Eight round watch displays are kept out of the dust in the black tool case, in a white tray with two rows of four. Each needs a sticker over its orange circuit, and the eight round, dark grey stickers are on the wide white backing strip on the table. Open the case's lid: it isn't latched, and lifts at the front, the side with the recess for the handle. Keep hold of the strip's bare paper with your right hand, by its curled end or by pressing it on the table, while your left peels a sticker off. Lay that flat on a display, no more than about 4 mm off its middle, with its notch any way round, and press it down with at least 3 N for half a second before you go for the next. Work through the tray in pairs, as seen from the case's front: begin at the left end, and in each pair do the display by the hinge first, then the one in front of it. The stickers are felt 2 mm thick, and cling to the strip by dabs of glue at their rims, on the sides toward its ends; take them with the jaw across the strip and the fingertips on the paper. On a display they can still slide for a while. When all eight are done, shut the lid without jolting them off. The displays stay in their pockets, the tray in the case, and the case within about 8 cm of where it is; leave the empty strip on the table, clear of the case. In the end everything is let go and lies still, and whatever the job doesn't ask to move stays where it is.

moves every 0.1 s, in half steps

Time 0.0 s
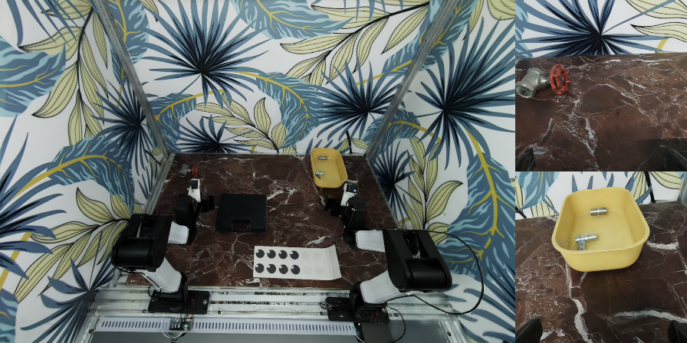C548 R592693382509538592599507488093 L440690389504526596600502495093

R482498488501496491460 L504498494494500500500
R464494473500490485460 L508494488487500501500
R429486446502480467474 L515486477475498501500
R403474428505472453494 L523480470464498501500
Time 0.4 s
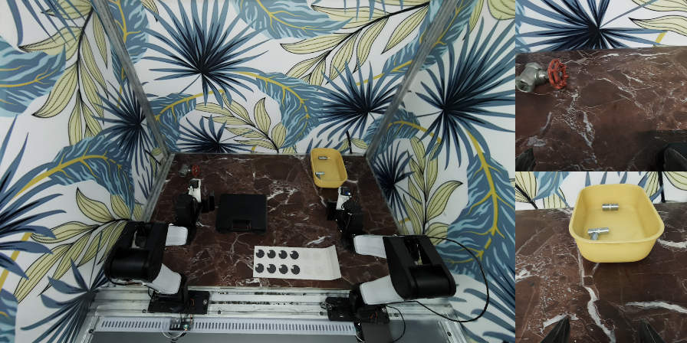C548 R587693379505538592600502493051 L441689387505531595600503494093

R387470415505470442500 L529482459447496501500
R391476409505472436500 L529498443432494503500
R399484406503474432500 L533520425418494504500
R407492405502478428500 L529536409408492506500
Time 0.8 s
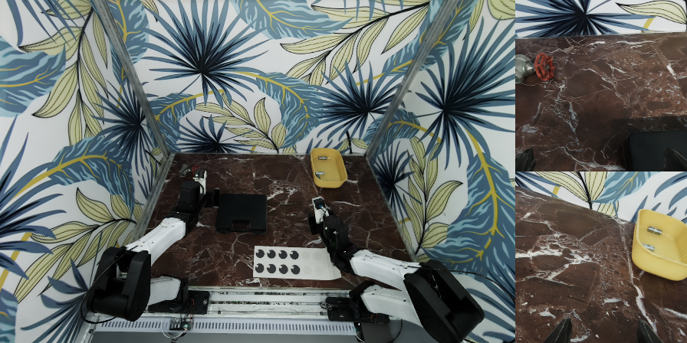C548 R558685363489532594594473520048 L449679383507552585600501492093

R409500409501480425500 L528544397404490507500
R409502415502482422500 L527542388405490509500
R403498428506482422500 L527550382405490509500
R397496439511480425500 L525556378406490511500
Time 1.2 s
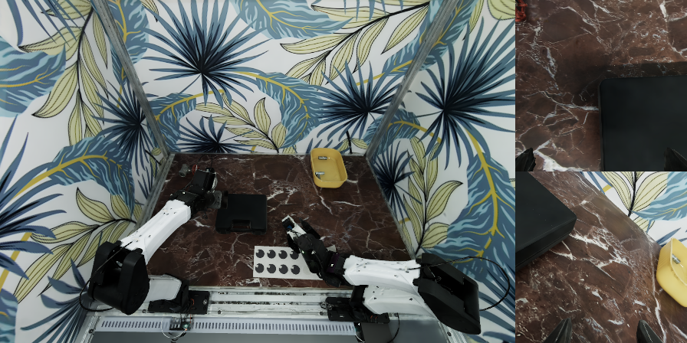C548 R535686348481536591573443538048 L458681373505581558600499492093

R391510452511478425500 L524560379414488512500
R385518464512476427500 L526556385422490509500
R378532485514476430500 L522548397435490508500
R373542498513472435500 L518536414445490507500
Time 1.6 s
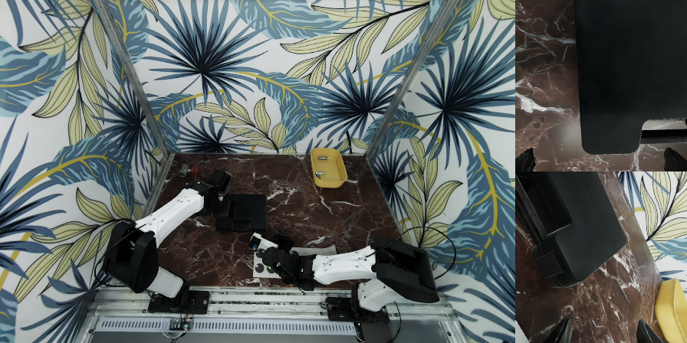C548 R512692341479541589540421546048 L463689360501597526600501493093

R375552510512472437500 L512522433458492503500
R373552515512470442500 L510514449469492503500
R394536514509474458500 L503504464479494502500
R417526507507478467500 L501500476486496503500
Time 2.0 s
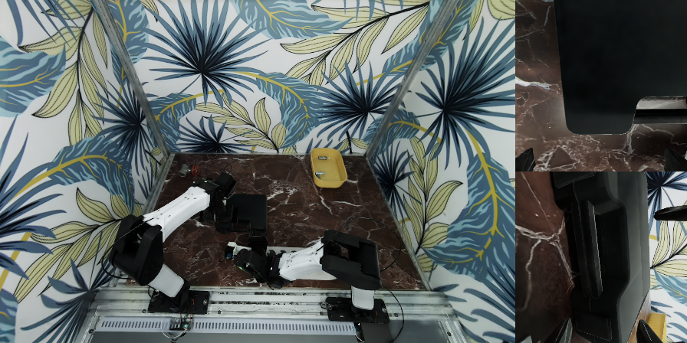C548 R495701344479544587512412547048 L466692355500599515600501495093

R453510501505484481500 L498496484490496502500
R473504498504490488500 L497496488493498503500
R486502497502494493500 L497496488493498503500
R488502496 L497496488493498503500
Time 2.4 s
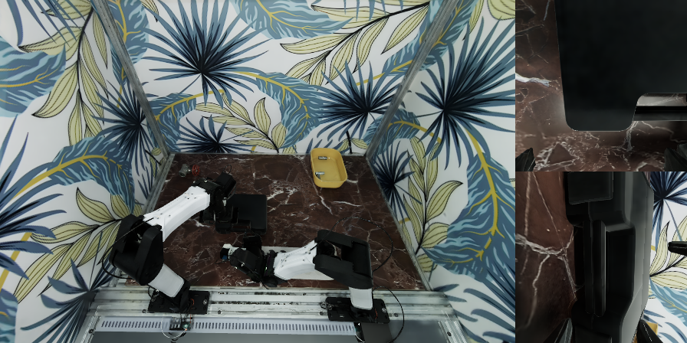C548 R490702344478544587502411546048 L466692354500599513600501496093

R488502496 L498498490494498502500
R490502495 L499500492
R492504497 L498500494
R497502497
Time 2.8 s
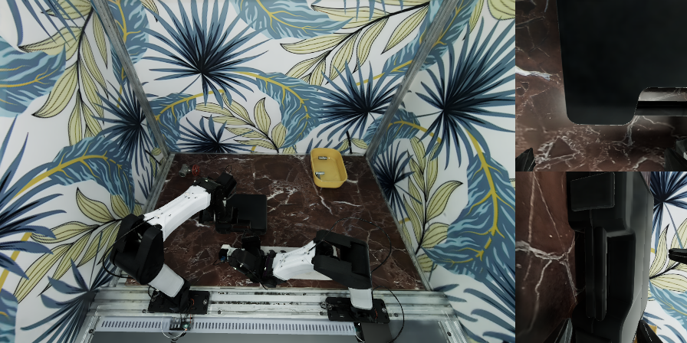C548 R489702344477544587501411545048 L465692352499599510600501497093

hold
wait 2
R498508507 L503514503
R497514514 L503526503
R494520524 L505540507
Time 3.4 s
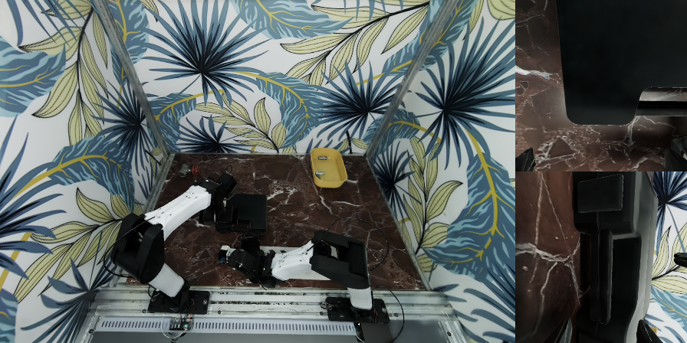C548 R488704343477545586499411546048 L465693353499599510600502497093

R495518530 L503548507
R492514535 L502548510
R492510540502502506500 L501544513
R488508541503502507500 L499540513
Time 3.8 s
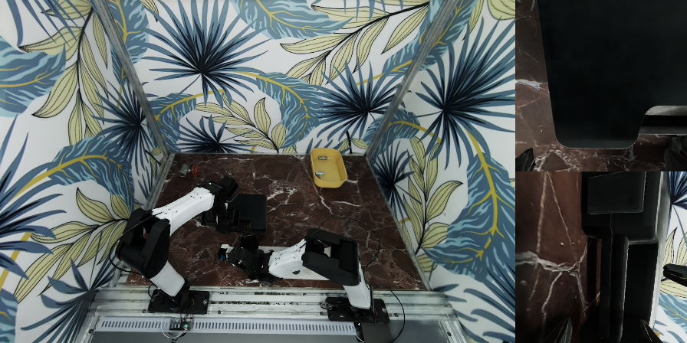C548 R487708347477546586498411546048 L466698354498600509600502497093

R488508541502500506500 L497538510
R489506539502500506500 L496536506
R491504538502500506500 L493534505
R494500528502502506500 L493526503
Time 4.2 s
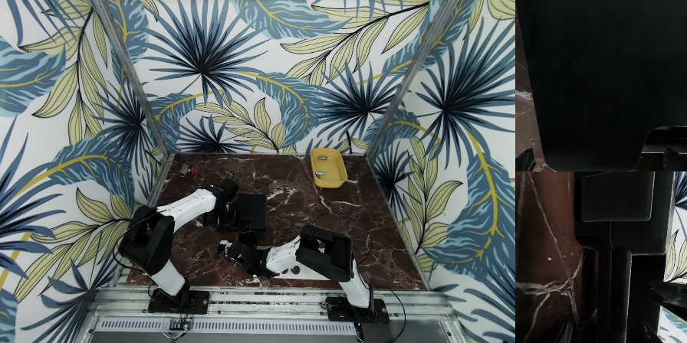C548 R485710352477545586499411546048 L467703355499600510600501497093

R497500520 L493520503
R503500512 L494514500
R504500511 L493512498
R504500511 L490512497
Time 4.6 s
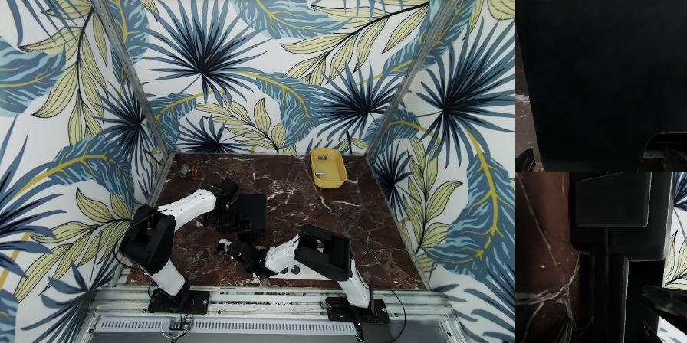C548 R485710353477545586499411546048 L467703355499599511600501497093

R504500511 L490512497
R504500509 L492510497
R504500505 L495506498
R503500503 L497504499
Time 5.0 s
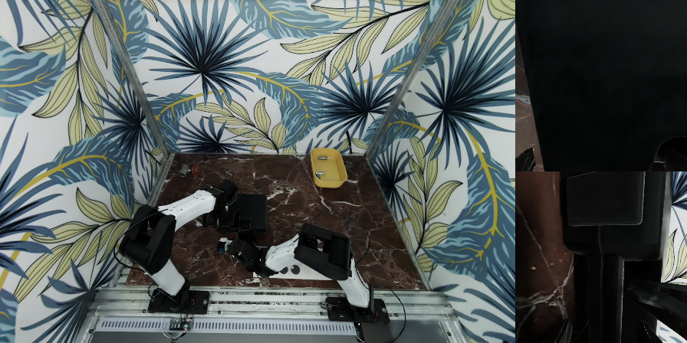C548 R485710354477544587501411545048 L466705355499600510600502497093

hold
hold
hold
hold
R502502499500500500495 L500500500500500500495
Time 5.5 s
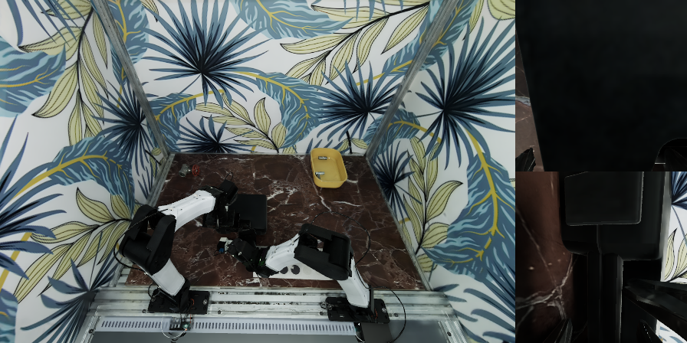C548 R485710354477544587501411545047 L466705355499599510600502497092

R502502499500500500495 L500500500500500500495
R504502499499500498494 L500500500500500500494
R503504497499498498494 L500500500500500500494
R505506496499498496494 L500500500500500500494
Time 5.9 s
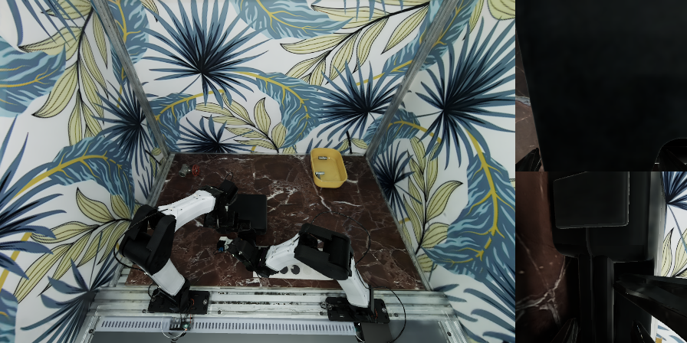C548 R485709355476542587503410544039 L466705355499599510600502497084

R505508496499498496494 L500500500500500500494
R504510494496498495494 L501490502500500500494
R506510493496498495494 L501480502500500500494
R506510493497500497495 L502456510500500500494
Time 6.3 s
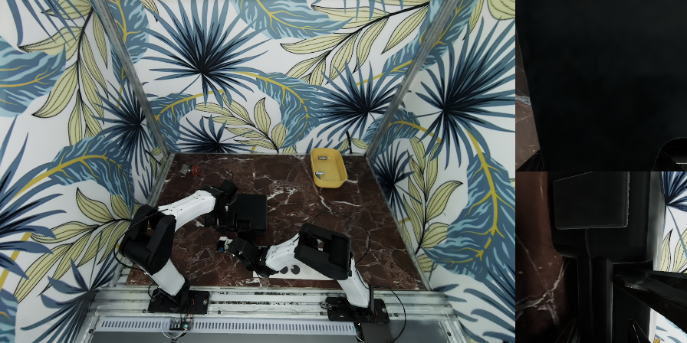C548 R485709355476542587502410544035 L466704355499600510600502497075

R507510495497500497495 L503434518502500499494
R507510495497500497507 L504414533504500500494
R507510495 L504390543510500498495
R507512495 L504372559516500496495
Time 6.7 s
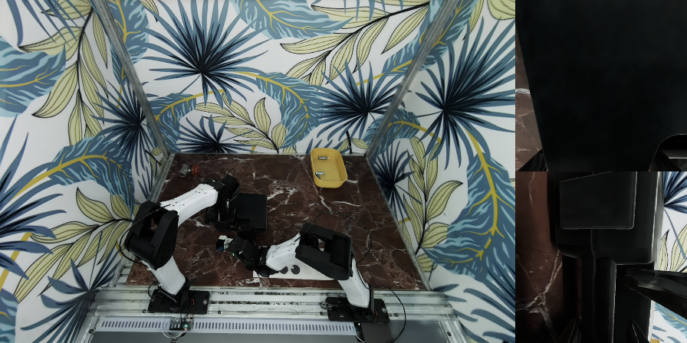C548 R484707355475541588504410543034 L465701356495600504600505495074

R510518494496502495500 L506362571520498492507
R515530494494502490500 L508358587528496489500
R509506505501504497507 L508378587529498493500
R503498507 L507408590526496496500
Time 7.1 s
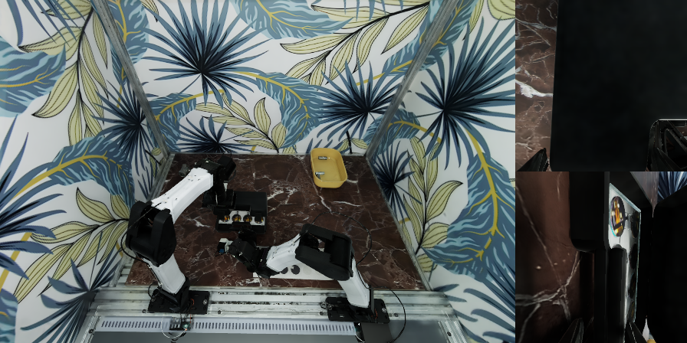C548 R485710353475545586501411546031 L466683365499600509600502495074

R503498507 L509424593523496499500
R502500506503502497507 L508434602528498500500
R502500506 L508436615536498499500
R502500506 L509442627542498498500
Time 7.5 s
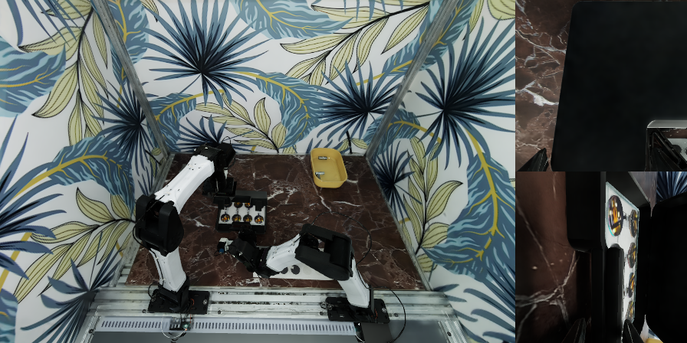C548 R485710353475544586501411546028 L466676372499600510600502495074

R501500504501502497507 L510450640545498500500
L510458651549498498500
L509466666555498498500
R500502500500500500507 L509478645551498499500
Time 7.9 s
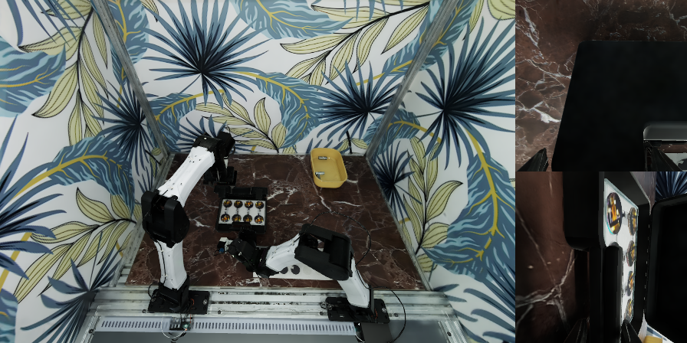C548 R485709354477544587501411545026 L466670383500598518600501496074

L509492649549498500500
L509504655547498499500
L510516663545498500500
L509532660539498500500
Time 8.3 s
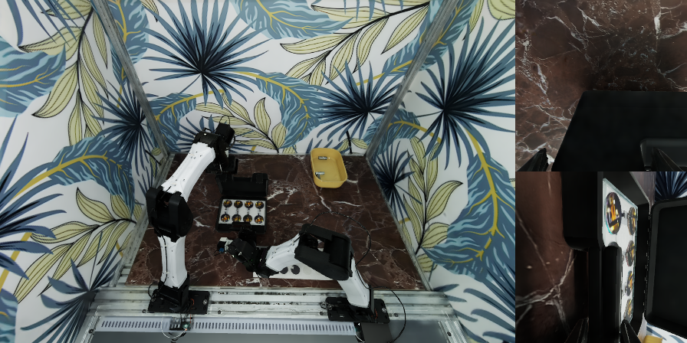C548 R485709354477544587501411545025 L467667397500594534600501496075

L508550641528498500500
L507562617517500500500
L506572597509500501500
L505578580
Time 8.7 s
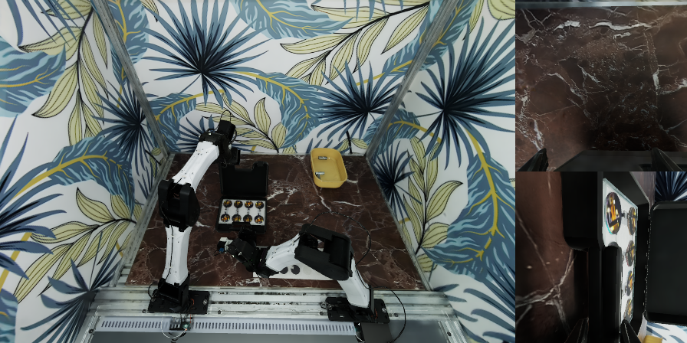C548 R485709354477544587501411545025 L468672420501586550600501496074

L504582569498500501500
L504588561
L504592548492500501500
L503596540490500502500
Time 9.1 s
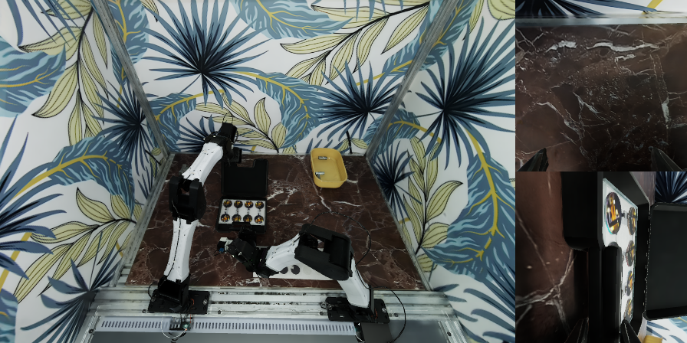C548 R485709354477544587501411545025 L469681431501585553600501496074

L502602532487498501500
L501606523486498501500
L500582506486500501500
L501578497483500500500
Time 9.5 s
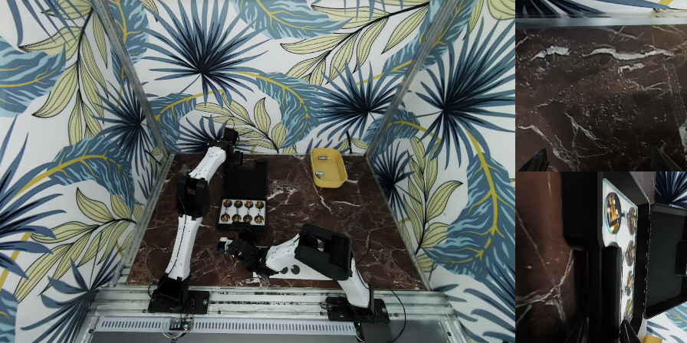C548 R485709354477544587501411545025 L469694438501585553600502496074

L500574489481500501500
L500576489481498501500
L498564484481498501500
L499558481481498501500
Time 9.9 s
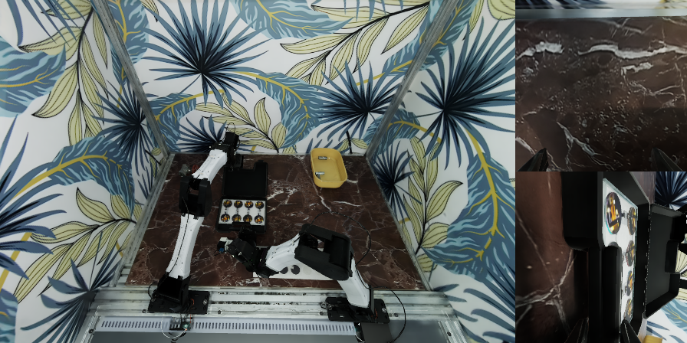C548 R485709354477544587501411545025 L469701440501586552600501496074

L498552477481498501500
L499550475481498501500
L499548475481498501500
L498548473481498501500
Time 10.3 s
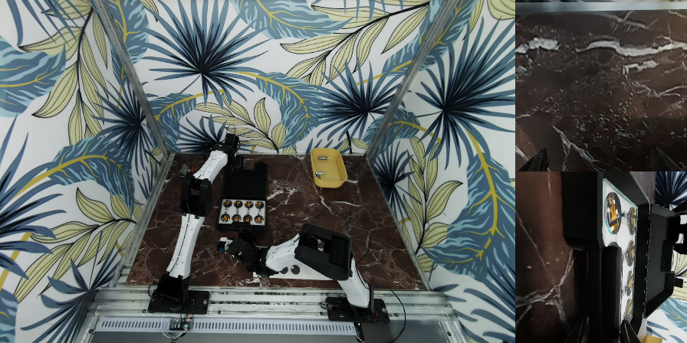C548 R485709354477544587501411545025 L469704441501586551600501496074

L498546473481498501500
L498548473479498502500
L498554473479498502500
L498558473477498502500
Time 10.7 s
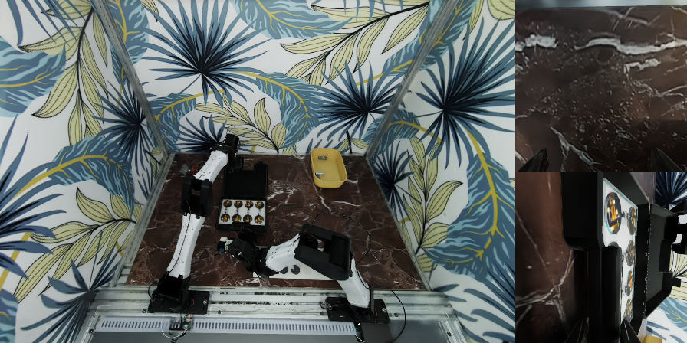C548 R485709354477544587501411545025 L469706441501587549600501496074

L498554473479498502500
L497550471479500502500
L497544471482500503500
L497542471482500503500
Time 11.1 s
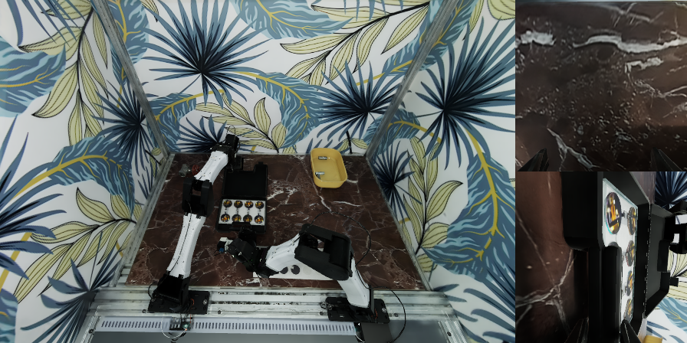C548 R485709354477544587501411545025 L469707441501588548600500497074

L497542471482500503500
L497542471482500503500
L497538471484500504500
L497536471484500504500
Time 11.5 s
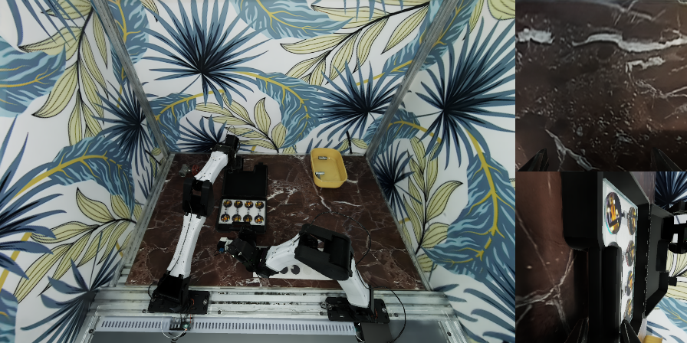C548 R485709354477544587501411545025 L469708441502588548600499497074

L497534471484500504500
L497532471485500506500
L497532471485502506500
L495532472485500506500
L494532472485500506500
L494530472485500506500
L493530471485500506500
L494530472485500506500
L494530472485500506500
L493530471485500506500
L493530471485500506500
L493530471485500506500
L493528471485500506500
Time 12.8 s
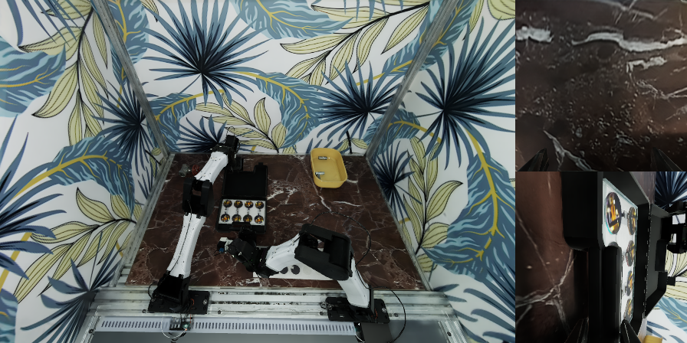C548 R485709354477544587501411545025 L469708442502588548600499498074

L493528471485500506500
L493526471485502506500
L493528471485502506500
L493528471485502506500
L493526471485502506500
L493526471485502506500
L495526470485502506500
L495526470485502506500
L495526470485502506500
L496530480488502507509
L497536488492502507500
L498538494494504507500
L497538499497504508500
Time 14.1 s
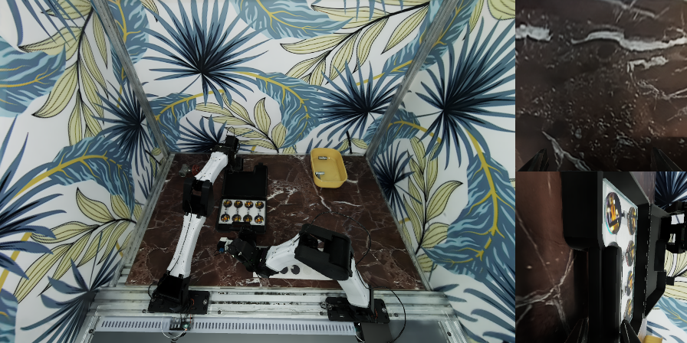C548 R485709354477543587501411545025 L469709442503588547600498498074

L499536498497504508500
L497534499497504508500
L499532496498504507500
L497530497499504509500
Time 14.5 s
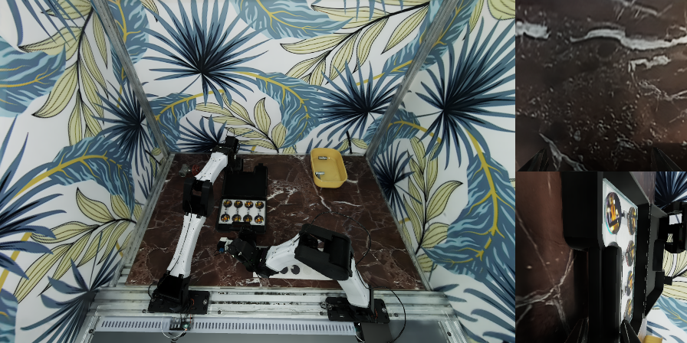C548 R485709354477543587501411545025 L469711442503588547600497498075

L499528496497504510500
L497520497498504511500
L496518495498504511500
L496514495498506511500
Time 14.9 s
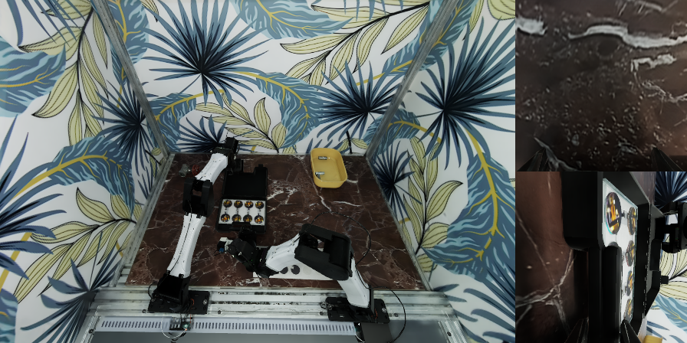C548 R485709354477543587501411545025 L469712442504588547600496499075

L496512495498506511500
L496512495498506511500
L496510495499504509500
L496510495499504509500
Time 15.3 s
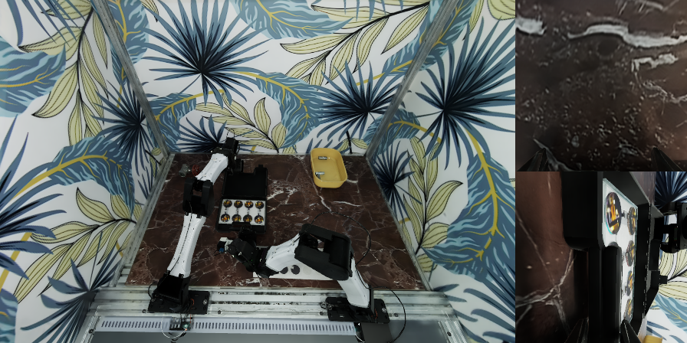C548 R485709354477543587501411545025 L469713442503588547600497499075

L498508494499504509500
L498506494499504509500
L498504494499504509500
L498502494499504509500
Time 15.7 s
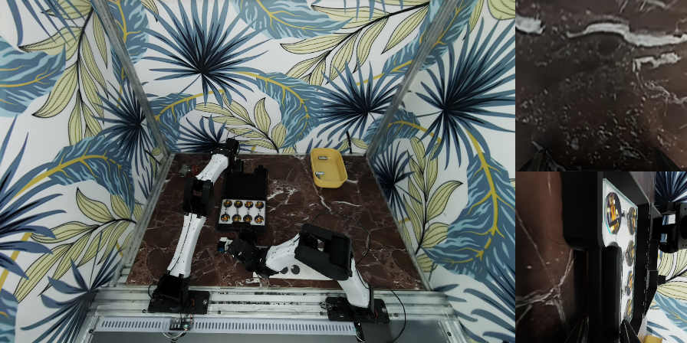C548 R485709354477543587501411545025 L469714442502588547600498498075

L498502494498504507500
L497502493498504505500
L497502493
L497500493
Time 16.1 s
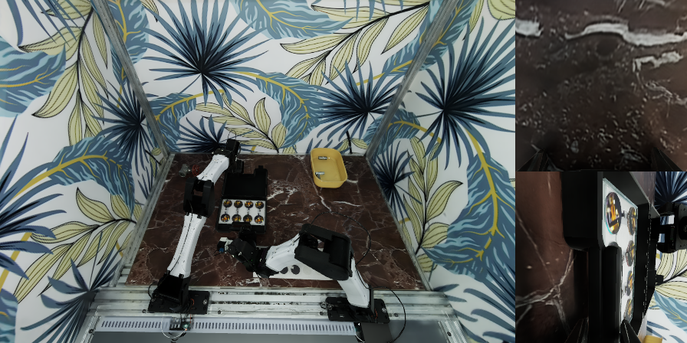C548 R485709354477543587501411545025 L469714442501588548600501497075

L497496493
L497496493
L499496492
R500502500500500500523 L500498496497500499516
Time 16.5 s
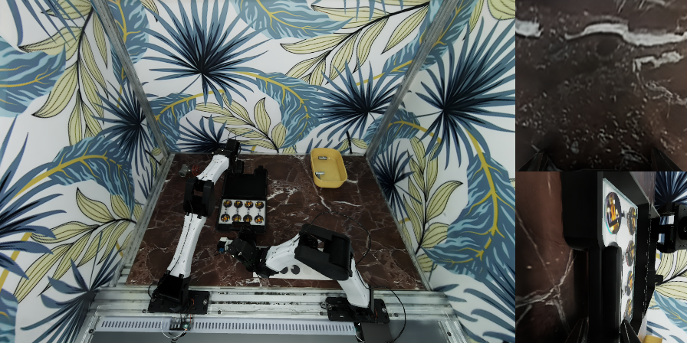C548 R486710354477544587501411545029 L469714442499588548600503496077

R500500500500500500523 L502500499500500500516
R499488492501500502513 L506488500502500495510
R499484481 L515476500504500488500
R502480473 L514458497506498487500
